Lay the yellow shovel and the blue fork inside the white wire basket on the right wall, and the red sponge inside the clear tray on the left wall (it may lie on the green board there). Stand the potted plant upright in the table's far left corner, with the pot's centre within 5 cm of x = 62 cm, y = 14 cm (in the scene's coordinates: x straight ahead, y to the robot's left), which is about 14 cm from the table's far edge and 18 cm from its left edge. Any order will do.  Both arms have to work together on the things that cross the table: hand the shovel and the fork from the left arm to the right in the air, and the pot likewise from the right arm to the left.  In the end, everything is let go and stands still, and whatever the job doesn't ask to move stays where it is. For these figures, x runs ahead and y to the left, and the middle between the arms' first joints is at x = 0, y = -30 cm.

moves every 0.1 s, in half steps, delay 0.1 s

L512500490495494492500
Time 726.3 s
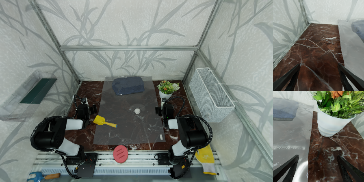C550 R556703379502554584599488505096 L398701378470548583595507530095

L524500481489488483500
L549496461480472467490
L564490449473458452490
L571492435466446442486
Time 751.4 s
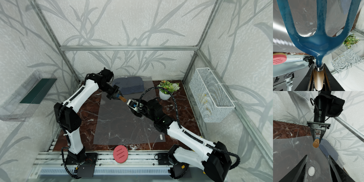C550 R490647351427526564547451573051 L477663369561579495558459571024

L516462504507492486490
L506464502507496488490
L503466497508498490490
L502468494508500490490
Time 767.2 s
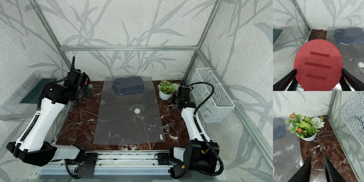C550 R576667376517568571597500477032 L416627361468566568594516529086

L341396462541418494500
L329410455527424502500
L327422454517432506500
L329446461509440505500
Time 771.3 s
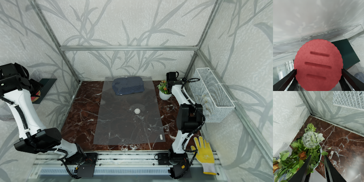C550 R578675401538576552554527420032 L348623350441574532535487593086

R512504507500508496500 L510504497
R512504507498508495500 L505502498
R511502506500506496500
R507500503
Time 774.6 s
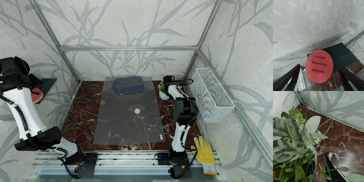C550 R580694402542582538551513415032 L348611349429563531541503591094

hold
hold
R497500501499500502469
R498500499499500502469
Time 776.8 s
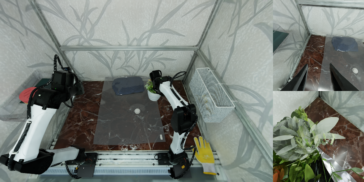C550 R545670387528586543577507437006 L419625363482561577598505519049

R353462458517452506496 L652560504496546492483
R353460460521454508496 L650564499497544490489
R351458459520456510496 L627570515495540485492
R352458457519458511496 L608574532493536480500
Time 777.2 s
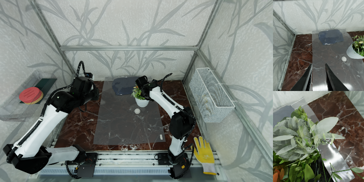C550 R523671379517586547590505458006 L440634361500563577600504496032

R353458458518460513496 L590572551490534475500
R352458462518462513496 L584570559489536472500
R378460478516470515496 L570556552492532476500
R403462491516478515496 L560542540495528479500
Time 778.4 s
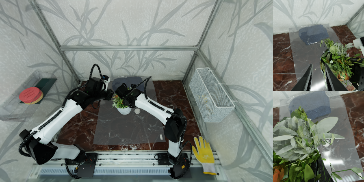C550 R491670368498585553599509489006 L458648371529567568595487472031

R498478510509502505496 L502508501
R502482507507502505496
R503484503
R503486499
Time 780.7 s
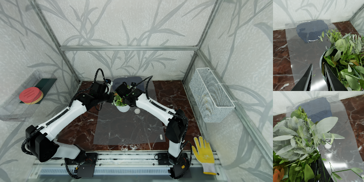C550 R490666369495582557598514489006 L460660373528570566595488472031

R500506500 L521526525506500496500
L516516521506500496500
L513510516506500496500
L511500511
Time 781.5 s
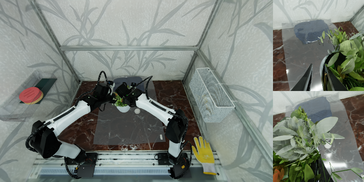C550 R490666369495582556598513489006 L462666377530568567595487471031

L506500500
L504500501
hold
hold
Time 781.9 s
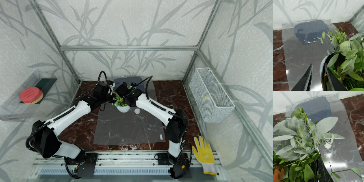C550 R490666369495582556598513489006 L462666377530567567595487471031

L502504501
L503508499
L502508501500498500469
L500506500499498502469
L491506501499496504488
R503496499 L488504504497494501493
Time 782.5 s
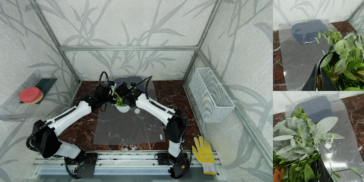C550 R490667369495583556598513489006 L465666376532567567594487468008

R503496499 L488504504497494501493
R503496499 L488504504497494501493
R504496500501502498526 L488504504497494501493
R504496500501500498526 L489504502497494501493
R504498500501500498519 L490500503
R503500497 L506480502506500496493
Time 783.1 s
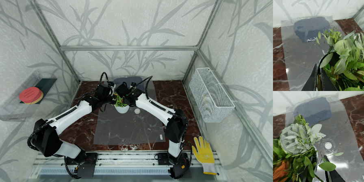C550 R490666370495582557598515488030 L461671376526572564596490473008

R505502493 L515466506510504491493
R505502493497498497500 L517464506512504492493
R507486494500498500500 L515466506512504492493
R507470494503498503500 L512466507512504492493
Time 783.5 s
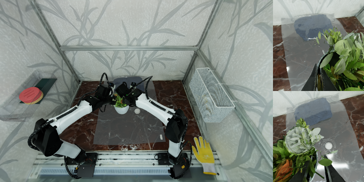C550 R490666370495582557598515488030 L461671376526572564596489473008

R509436493509500510500 L509470505509502493493
R514408490516500515500 L507476503507502494493
R555408478519514501500 L489482511503498497493
R596422466516530485500 L470486523501492498493
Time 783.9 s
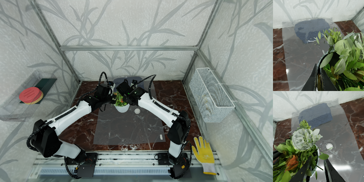C550 R492654369490577563597522488030 L462668377528568567595488473008

R642450453514548463500 L436480546500480500493
R668470445510560450500 L401474570502468501493
R653486451506554451500 L379474583499462502493
R629492459504544456500 L374488585494460504493
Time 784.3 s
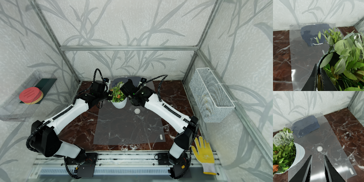C550 R511646363518571568594509466030 L450661386522564573598485484008

R581498473503528469500 L369510581490462505493
R549500482501516479500 L366524573487462506493
R528504489499508487500 L357532568485464505493
R518506492497504490500 L355532567486464503493
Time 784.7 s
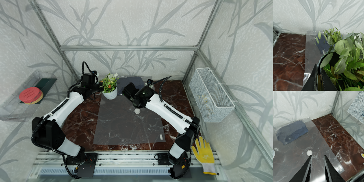C550 R519644360531567567590501457030 L431658398508564576599485502008

R514506492497502490500 L354530569489464502493
R513506494498502493500 L354530569490466503493
R510506495498502493500 L357532568489466502493
R506506496 L355532567489466502493
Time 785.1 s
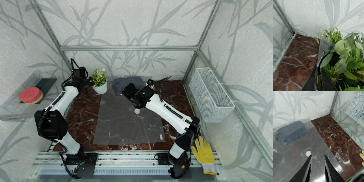C550 R521644360533567567590500456030 L405659412490565576596485525008

R503506497 L356536566489466500493
R501506498 L355540561489464500493
R498506499 L362560549487462500493
R498504499 L370578539487460500493
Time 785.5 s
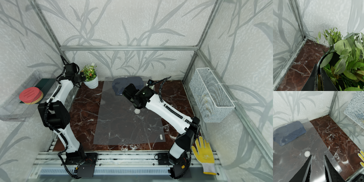C550 R522644359535566566589498455030 L385659423479564574591485538008

L384600525485460499493
L393610522487460500493
L415610517490468498493
L430604516496474500493
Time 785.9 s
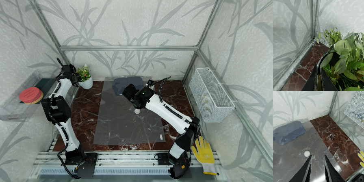C550 R522645359535566566590498455030 L368671428468568566583486554008

L451580511499482502493
L464566510499486502493
L476558502497490501493
L479554499493492502493
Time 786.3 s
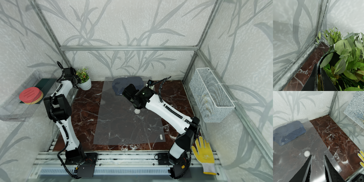C550 R522645359535566566590498456030 L363678430463566565579485560008

L481554493491494501493
L482552491489494500493
L482552491489494500493
L482554491489494500493
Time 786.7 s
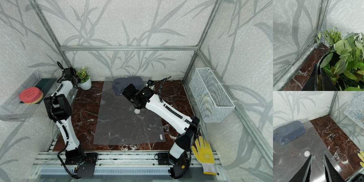C550 R522645359535566566590498456030 L363678431463565566579484560008

L485550490489494500493
L489538489491496501493
L494516493
L498496499
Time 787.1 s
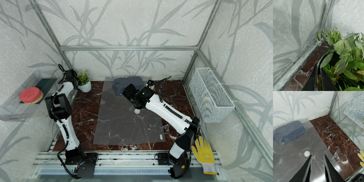C550 R522645359535566566590498456030 L360686430461569562577488562008

L501490503
L501490503
L501490503
L501490503
L501490503
L501490503
L501490503
L501490503
L501490503
L501496503
L501502503
L501514503
L500526504
L501534503
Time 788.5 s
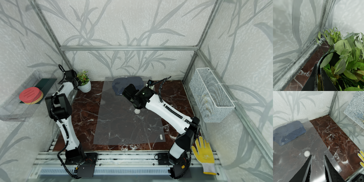C550 R522645359535566566590498456030 L360686430461568562577488562008

L503542499
L503542497
L504538495
L503536497
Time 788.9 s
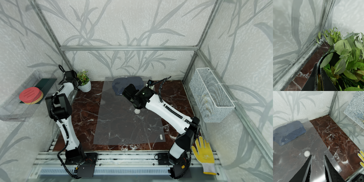C550 R522645359535566566590498456030 L360686431460566563577487562008

L504538495
L504538495496500499523
L504538495494500498523
L503536493494500498518
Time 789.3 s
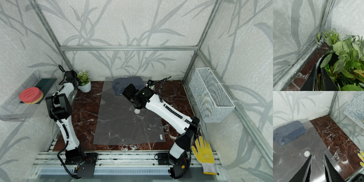C550 R522645359535566566590498456030 L360685431460565565577486562020

L507542486489500496500
L508544484487500495500
L507538486487502495500
L509518486489502496500
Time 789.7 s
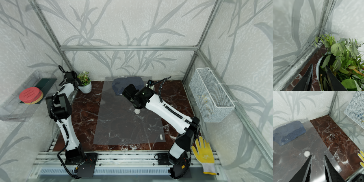C550 R522645359535566566590498456030 L359687431459564565577486562029

L510502485491502496500
L514468480494502498500
L517436477
L527406461497504503500
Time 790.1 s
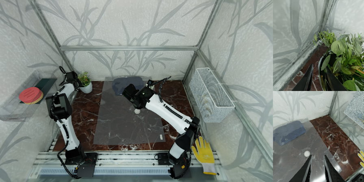C550 R522645359535566566590498456030 L360690429460568561577488563029

L532376448499508508500
L549360427498516516500
L560370407493522523500
L553404411490522522500
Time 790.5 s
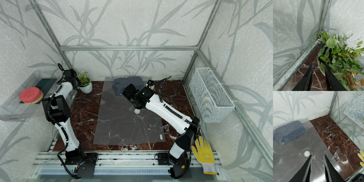C550 R522645359535566566590498456030 L367675420462568562581492559029

L540430427490518522500
L517458455492510516500
L505476470492506510500
L497480480495502507500
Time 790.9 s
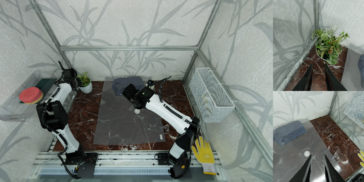C550 R522645359535566566590498456030 L373670413463569563586499552029

L496476483498500506500
L495474485500500506500
L494472487502500507500
L495472490502500505500
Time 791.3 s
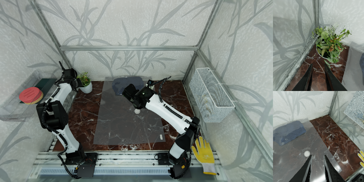C550 R522645359535566566590498456030 L373670412463570561586501551029

L496474492
L496484494
L497494497
hold
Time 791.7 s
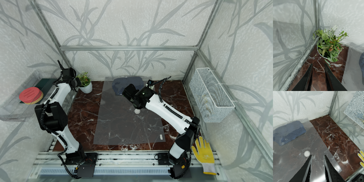C550 R522645359535566566590498456030 L373666411462568563586502551029

hold
hold
hold
hold
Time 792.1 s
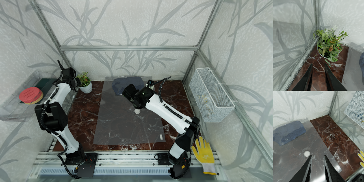C550 R522645359535566566590498456030 L373666411462568562586502551029

hold
hold
hold
hold
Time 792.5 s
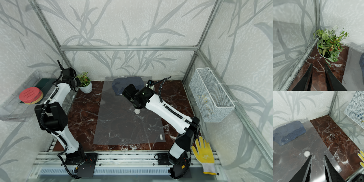C550 R522645359535566566590498456030 L373666411461568562586502551029

hold
hold
hold
hold
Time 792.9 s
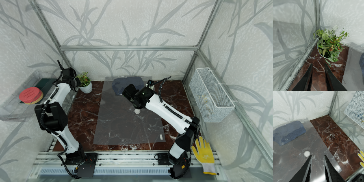C550 R522645359535566566590498456030 L373666411461568562586502551029

done
